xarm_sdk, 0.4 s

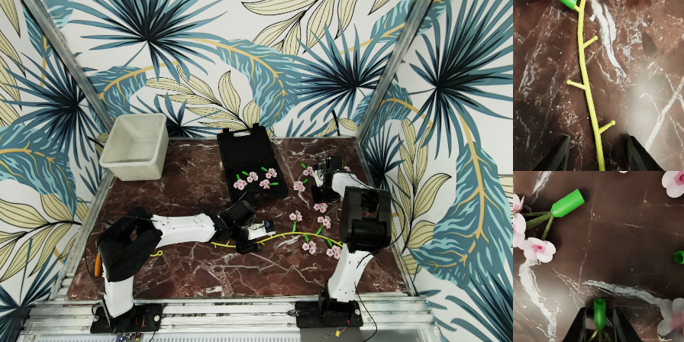R 407 -343 15, 29 5 -96, 17 -99 0, 26. L 230 -90 16, 7 -54 -84, -99 -13 1, 55. Camera -99 -74 880, 60 -2 -80, -2 -100 1
right.set_servo_cartesian([407.2, -343.1, 15.1, 179.9, -17.0, 9.7])
right.set_gripper_position(238)
left.set_servo_cartesian([230.0, -90.3, 15.6, 179.6, -33.1, -82.4])
left.set_gripper_position(493)

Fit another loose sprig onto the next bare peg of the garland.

right.set_servo_cartesian([406.1, -343.1, 15.0, 179.9, -17.0, 10.1])
right.set_gripper_position(36)
left.set_servo_cartesian([230.4, -90.4, 15.8, 179.6, -33.1, -82.5])
left.set_gripper_position(503)
